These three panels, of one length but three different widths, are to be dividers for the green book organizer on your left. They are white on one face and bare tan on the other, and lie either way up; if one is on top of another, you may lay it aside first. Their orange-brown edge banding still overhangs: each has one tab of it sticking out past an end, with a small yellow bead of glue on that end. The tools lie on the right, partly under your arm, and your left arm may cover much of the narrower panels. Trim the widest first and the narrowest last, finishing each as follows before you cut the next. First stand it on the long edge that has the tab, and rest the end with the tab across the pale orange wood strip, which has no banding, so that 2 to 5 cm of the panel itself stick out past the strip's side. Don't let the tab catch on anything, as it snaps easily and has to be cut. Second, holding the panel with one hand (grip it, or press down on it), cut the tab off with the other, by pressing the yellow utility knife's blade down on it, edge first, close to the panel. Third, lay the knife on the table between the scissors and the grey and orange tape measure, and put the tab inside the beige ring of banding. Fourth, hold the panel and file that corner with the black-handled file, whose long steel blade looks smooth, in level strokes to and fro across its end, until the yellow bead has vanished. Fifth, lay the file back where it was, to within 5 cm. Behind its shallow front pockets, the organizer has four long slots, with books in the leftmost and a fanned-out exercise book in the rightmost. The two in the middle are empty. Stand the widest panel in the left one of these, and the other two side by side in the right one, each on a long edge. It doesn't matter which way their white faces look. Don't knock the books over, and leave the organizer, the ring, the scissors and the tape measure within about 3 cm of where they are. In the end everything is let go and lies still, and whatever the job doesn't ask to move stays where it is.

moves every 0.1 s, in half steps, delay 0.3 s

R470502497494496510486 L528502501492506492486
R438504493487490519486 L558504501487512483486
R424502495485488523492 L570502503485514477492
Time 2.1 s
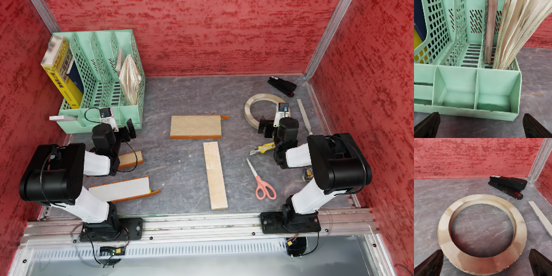C558 R576686390508533594600493493091 L418683383486532594599496516090

R416492496483488529500 L578492507485516473500
R416494496481490531500 L578496507481514471500
R420498492479492531500 L578500505481514473500
R416504490477492529500 L582502504477514473500
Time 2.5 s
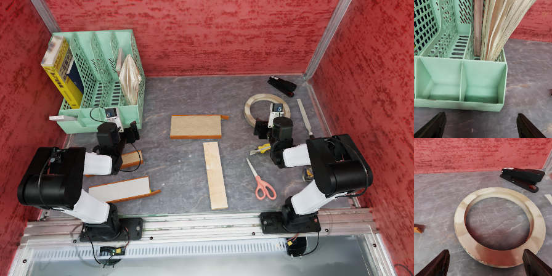C558 R568688389501540592600500499077 L425685383493539592599491511076

R414504488473492529500 L582502502475514473500
R416502490475494529500 L580498502477514473500
R414502490473494529500 L582498502475512473500
R415508486469496527500 L584504500471512475500
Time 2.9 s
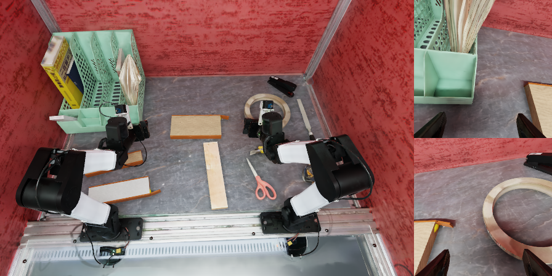C558 R555688388489548587599513505076 L437686384506548587598480505076

R415514486467496525500 L584506500471512475500
R413518486465496522500 L584512498467510477500
R419520484465496520500 L578518493467510479500
R427518485467498517500 L572514495469508483500
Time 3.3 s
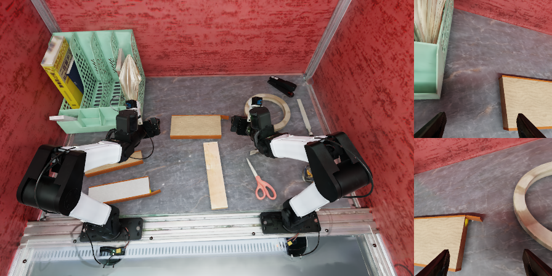C558 R541686387477555580596527508076 L450685385519556581595468500076

R441514485471500513500 L558510495475506485500
R454518488475500511500 L546516496479504487500
R464522490480500509500 L536520496482502489500
R470524491484500507500 L530520499484502491500
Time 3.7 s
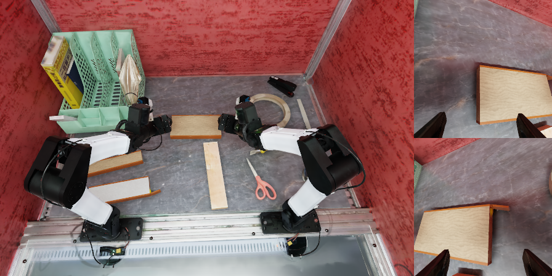C558 R528688386469564570592538507076 L461687386529564571591459500076

R472520493488500505500 L528514501488502493500
R472512497490500506500 L526504505492504494500
R474506501492500506500 L526502505494504494500
R476506501494500504500 L524504505494502494500
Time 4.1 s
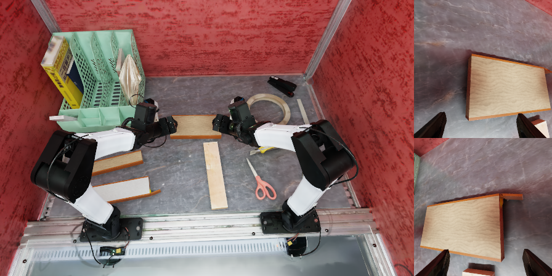C558 R523691385466569564591542503076 L466691384532569564590456503076

R478508499494500504500 L524506505494502494500
R480510499494498504500 L524504505496502496500
R484506501 L518498507
R488500501 L514494507
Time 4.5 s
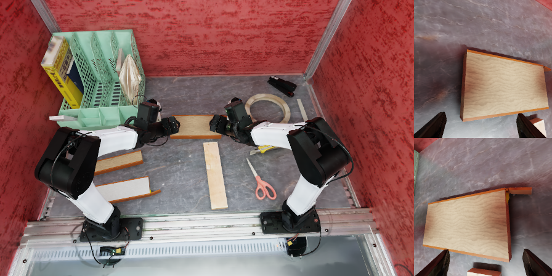C558 R520693384465571561590544502076 L468693385534571562589454503076

R490496504 L510492508
R492496504 L510492508
R492496504 L510492508
R492498502 L510492508
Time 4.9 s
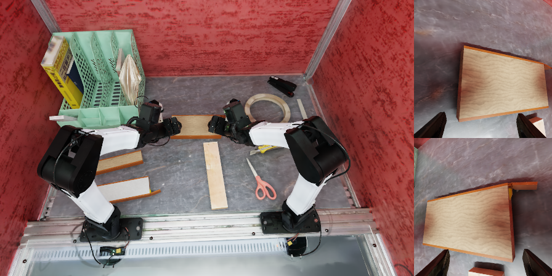C558 R519694384463572559589545501076 L470694384535571561588453504076

R494498502 L508494506
R496500500 L506500502
hold
hold
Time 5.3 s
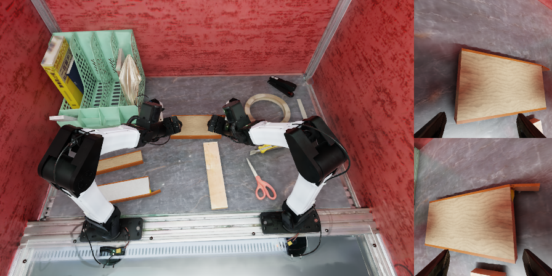C558 R518693384463571560589545501076 L471693385536571561588453503076

hold
hold
hold
R498518500 L502516500
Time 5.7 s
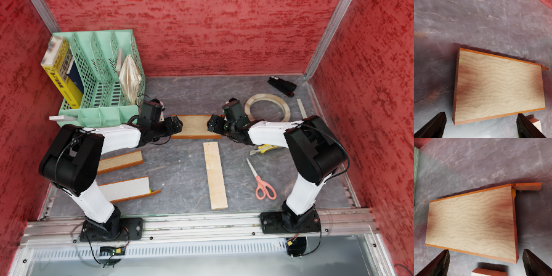C558 R518694384463572559589545501076 L471693385536571561588453503076

R496534500 L506532500
R496536502 L506534500
R498534500 L506534500
R502528500 L502530498
R502528498 L502528498504500498500
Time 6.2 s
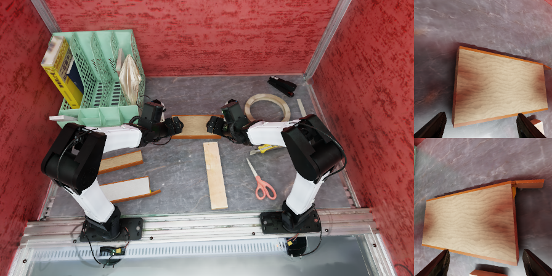C558 R517696384463572558589545501076 L472696385536572560588453503076

R502528498504502500500 L500528496
R502524496 L500522498
R498518496 L504516498
R496512498 L510512496
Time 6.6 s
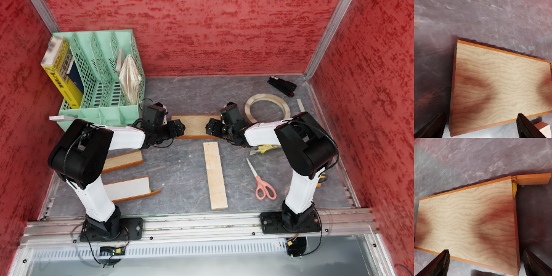C558 R516701385463572558589545501076 L473700386537572559588452503076

R494510498 L512512495
R494508498 L508510496
R494506498 L506508496
R496504498 L506506496
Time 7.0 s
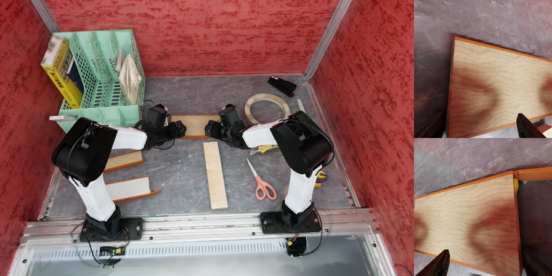C558 R515703385464572559590544501076 L474702386537571560588452503076

R496502498 L504506494
R494502498 L504506496
R494502498 L504506494
R496500498 L504504494
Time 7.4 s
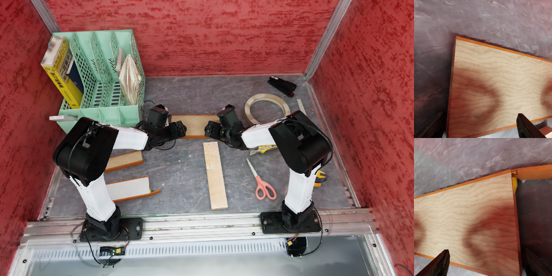C558 R515704385465572560590544500076 L474702386536571560588453504076

R496500498 L504504494
R496500496 L504504494
R496500496 L504504494
R496500496 L504504494
R496500498 L504504496
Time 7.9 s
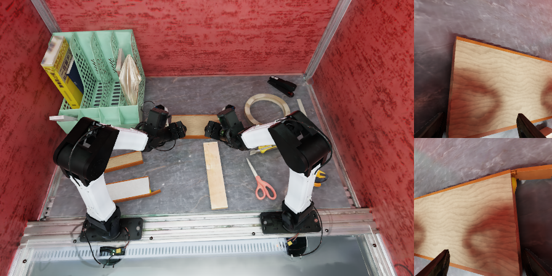C558 R515704385465572560590544500076 L474702386536570561588453503076

R496500496 L504504496
R496500496 L504504496
R496500498 L504502496
R496500498 L504502496
R498500498 L504502496
L504502496
R488494497500496504500 L514498497498504496500
R478488497502492506500 L522492495498508492500
R476486497502492508500 L526490495500510490500
R472484497502492510500 L530490495500510490500
R472484497502492510500 L530488495500510490500
R474484497502492510500 L528490495500510490500
R474482499502492508500 L528486497500510490500
R474478501504492508500 L528482499502510490500
R474474501504492510500 L528478499502510490500
R474470501504492510500 L528476499502510490500
R474464497504492510500 L528468497502510490500
R474456495504492510500 L528460493503510488500
R472448489504492510500 L528452489503510488500
R475440485504492510500 L529444483503510488500
R475430483506492510500 L527434479503510488500
R473420485507494512500 L527424481507508488500
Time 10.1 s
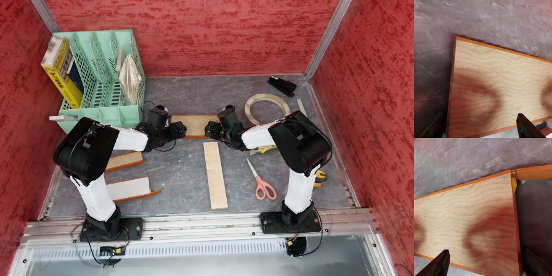C558 R515704385465572560590544500076 L474702386536570561588453503076

R472412491511494515500 L527416487511508486500
R472408495513494515500 L526412491513508487500
R472406505513494517500 L524410503513506487500
R472406511513494517500 L524406509515506487500
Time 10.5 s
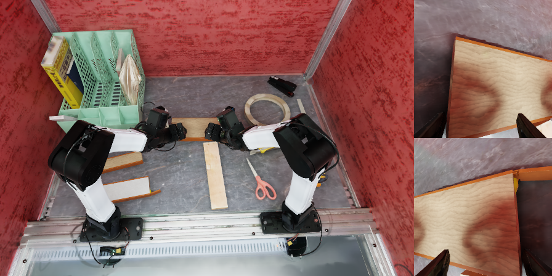C558 R516702380466575557591542499076 L475701382536573558588453504076

R469402525515494517500 L523402525515506487500
R468396537515494517500 L522398539517506487500
R468392551515496517500 L522394553519504485500
R467390559517496517500 L523390561521506485500
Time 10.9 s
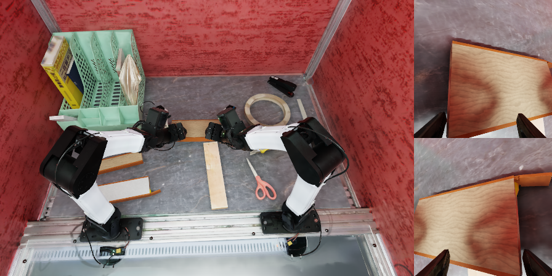C558 R516698378466576556591542499076 L475697379536575556589454505076

R469396563517494517500 L521394567521506485500
R469406563517492517500 L521404567521506487500
R471420561515492515500 L521418567519508487500
R471432559511490513500 L521430563517508489500
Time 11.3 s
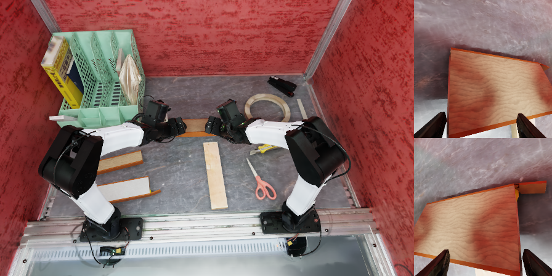C558 R516692382467576556591542497076 L475691382535575555589454506076

R469442557512490511500 L517438563514508491500
R472446553510490510500 L518442557514508491500
R472450541512490511500 L516444547514508491500
R474454537510490510500 L516448541514508491500
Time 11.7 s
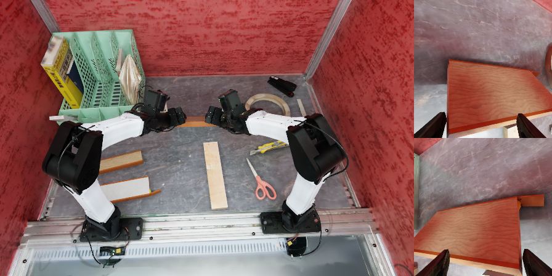C558 R516687389467574558591542497076 L475686390535574557588453507076

R476456535510490510500 L514450539514508491500
R478456537510490510500 L512450543514508491500
R479458531510492510500 L512452537514508491500
R479458529510492510500 L510452536514506493500
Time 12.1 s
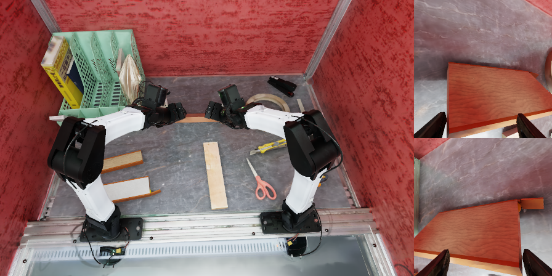C558 R516686394467575558591542497076 L475685394535575557588454507076

R481460531510492508500 L508454536514506493500
R481460531510492508500 L508454536514506493500
R481462529510492508500 L509454534516506493500
R481462525510494508500 L509454530514504493500
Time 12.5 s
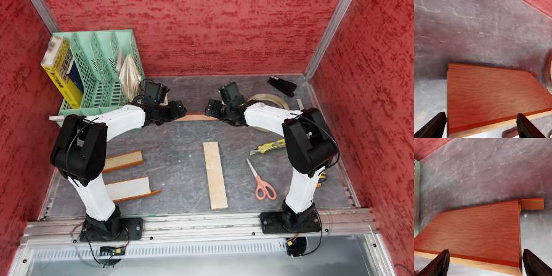C558 R516685396467575558591542497076 L475685396535575556588453507076

R483462523510494508500 L509454530514504493500
R483462521510494508500 L509454528514504493500
R481462521510494508500 L509456528516504493500
R481462521510494508500 L509456526516504493500
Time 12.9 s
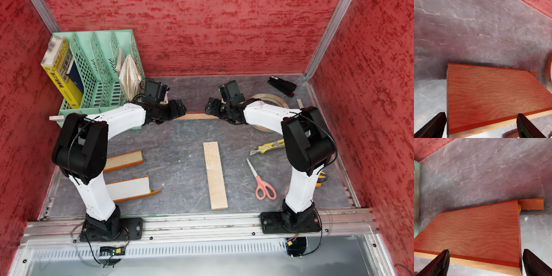C558 R516685397467575557591542497076 L475685398535575556588453506076

R483462521510494508500 L509456526516504493500
R483464517510494508500 L509456524514504493500
R483468511510494508500 L509460522514504493500
R486478505508494506500 L511468515510504494500
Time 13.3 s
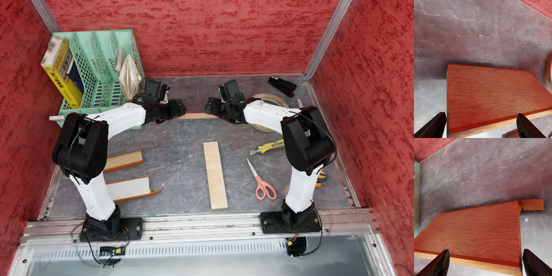C558 R516685398467575558591542498076 L475685398536575556588453506076

R488484501506496506500 L514476509508504494500
R490486500504496504500 L514478507506504496500
R490488500504496504500 L512480505506504496500
R490488498 L512482503506504496500
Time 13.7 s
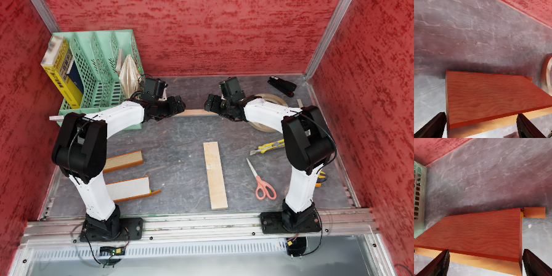C558 R515682400465573559590543500076 L474683400536573559588452505076

R488490497 L512486501504504496500
R490490498 L510488500
R490490498 L510488498
R488490495 L510490498
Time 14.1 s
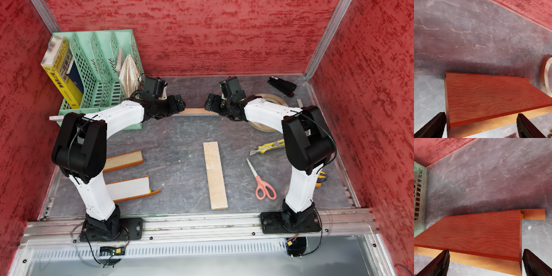C558 R515682401465572560590544500076 L474681401537572559588452504076

R490490496 L510490498
R490490496 L510490498
R490490496 L510490498
R490490496 L510490498
R490490496 L510490498
R490490496 L510490498
R490490496 L510490498
R484488497500494506500 L516488499500506494500
R478486497498492508500 L522484497500508492500
R476480497492488508500 L524480497492512492500
R474476495486484507500 L524480495484516493500
R474476495478480507500 L523486489474520493500
R476486491472476505500 L523506475464524494500
R477500483466474503500 L524528461452528496500
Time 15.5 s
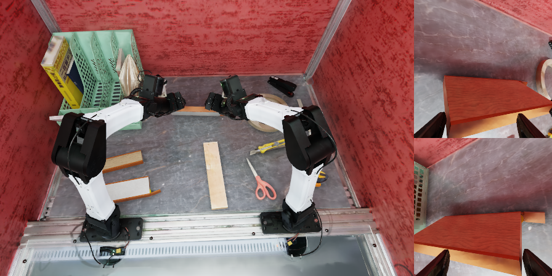C558 R515680401464572559590544500076 L474678403537570561587451502076

R477508475462474502500 L526540449446530498500
R477512469462474500500 L525546443444530498500
R477512469462474502500 L525548437446528498500
R479514469468476503500 L525548433450526498500
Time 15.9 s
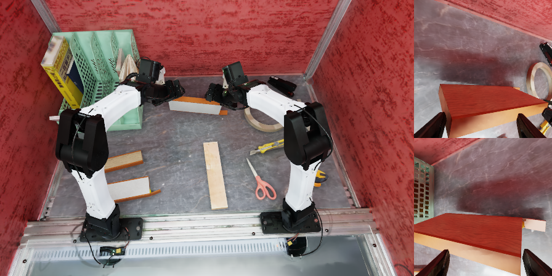C558 R515675405460577550589546502077 L474670409541572556587450500077

R481514471472480503500 L525548431452522496500
R483520471480484503500 L525552433458518496500
R483522477484488503500 L523554439462514496500
R485522483490490504500 L520556445468512497500
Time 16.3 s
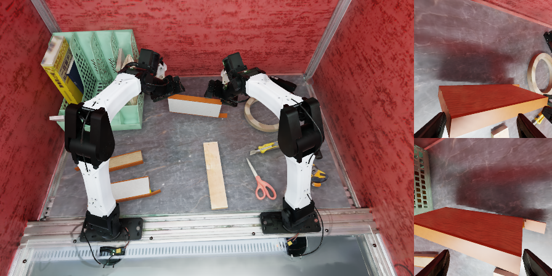C558 R515675405457583536589545502077 L474670410544578545587451499077

R484524489492492504500 L516554451470510497500
R486520495492494504500 L516550457472508497500
R488518499494494504500 L514548461472508497500
R490516504494494502500 L512546464472508497500
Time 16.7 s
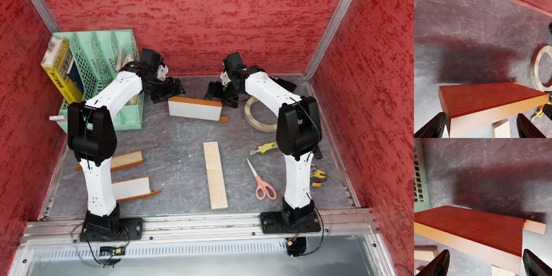C558 R515677403457585531590544502077 L474672409544581539588452499077

R492512506494496502500 L509540466474506497500
R492508502496496502500 L510536462476506497500
R492508496494496502500 L510536456474506499500
R494510494494496502500 L512538454474506499500
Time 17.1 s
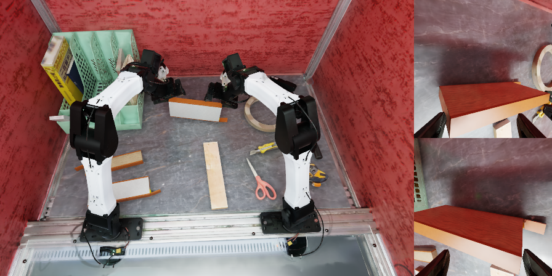C558 R515678404457585530590544502077 L474674410545581538588452500077

R494510494494496502500 L512538454474506499500
R494510494494496502500 L512538454474506499500
R494510494494496502500 L512538454474506499500
R494510492494496502500 L512538456474506499500
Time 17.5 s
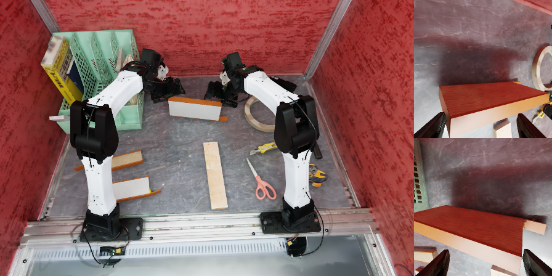C558 R514678405457585530589545502077 L474674410545581538588452500077

R494510494494498502500 L512538456474506499500
R494510492 L512538456476506499500
R494510492 L512538456476506497500
R494508494 L512536456476506497500
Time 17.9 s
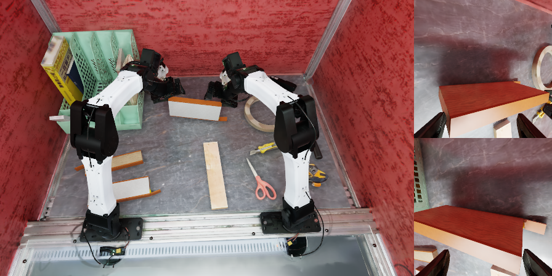C558 R514678405456585530589545502077 L474674410545581538588452500077

R494506494 L512534458478506497500
R494506496 L512534458478506497500
R494506496 L512534458478506497500
R494506496 L512534458478506497500
R494506496 L512534458478506497500
R494504496 L512534458478506497500
R494504496 L512534458478506497500
R494504496 L512534458478506497500
R494506496 L512534458478506497500
R494506496 L512534460478506497500
R500500500500500500500 L500500500500500500500
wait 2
L500504496
L500506490
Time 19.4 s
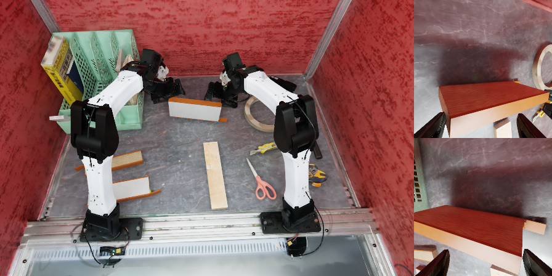C558 R514679404456585529589545502077 L474674410545581537588452500077

L500508490
L498508490
R494498500 L507506488494502500500
R490496498500498504500 L513504487496504498500
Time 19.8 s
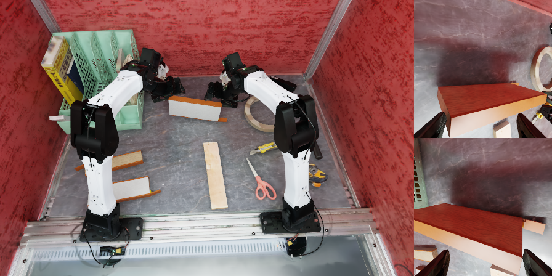C558 R514679404456585529589545502077 L474673411545580539587451499077

R490496498 L513506481496504496500
R488496497 L515508475496504496500
R490496498 L515514467496504496500
R490496500 L516512459496504496500
R490496500 L516502457
R492496500 L516488461502504496500
R492498500 L518486465504504496500
R492498500 L517490469504502496500
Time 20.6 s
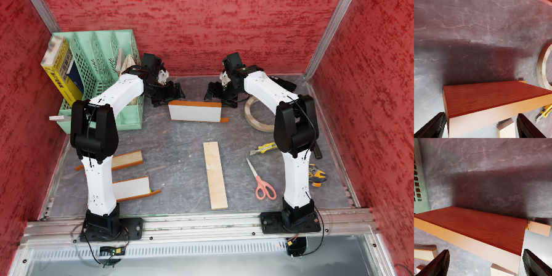C558 R514679404456585528589545502077 L474679408545582535588452500077

R492498500 L519490475504502496500
R494500500 L517494477
R494500500 L517500479
R494504500 L515504479
